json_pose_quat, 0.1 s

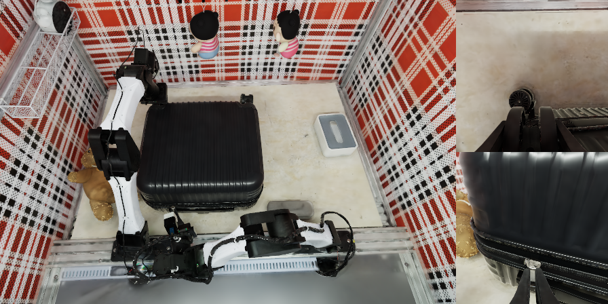R 94 187 102, 96 26 -9, 27 -96 5, 8. L 513 259 183, 43 -2 -90, -3 -100 1, 44. Camera -166 17 930, 50 -1 -86, -4 -100 -1
{"right": {"position": [0.094, 0.187, 0.102], "rotation": [0.074, -0.730, -0.116, -0.670], "gripper": 0.008}, "left": {"position": [0.513, 0.259, 0.183], "rotation": [0.009, 0.975, -0.012, 0.220], "gripper": 0.044}}

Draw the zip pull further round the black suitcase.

{"right": {"position": [0.099, 0.212, 0.104], "rotation": [0.113, -0.743, -0.146, -0.643], "gripper": 0.000}, "left": {"gripper": 0.000}}
